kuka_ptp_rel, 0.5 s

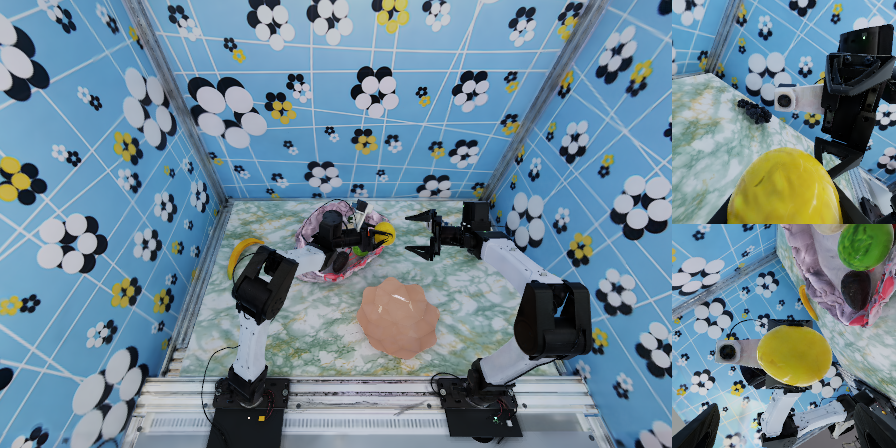R joints 1 92 65 -15 -67 78, 379 -146 234, 28 92 -26, -52 -9 -85, 91. L joints -30 118 71 42 49 -30, 401 -77 206, 18 -98 -5, -81 -18 55, 54. Camera -123 72 888, 64 0 -77, 0 -100 -1

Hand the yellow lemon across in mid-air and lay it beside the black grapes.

R: GRIP(92.8)
L: PTP_REL {A1 0.04, A2 0.03, A3 0.07, A4 0.15, A5 0.02, A6 -0.10}
L: GRIP(13.0)
